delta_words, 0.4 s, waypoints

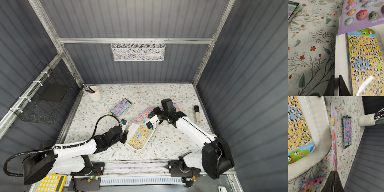R 39 721 418, -68 63 37, -44 -76 48, 3. L -123 811 339, 44 65 62, 86 -10 -51, 6. Camera 876, 0 77 64, 100 0 0

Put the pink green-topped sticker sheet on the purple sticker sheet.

R left 122 down 29 away 90 tipaway 6 cw 1 tipleft 5 close 3 L right 0 tipaway 0 close 6
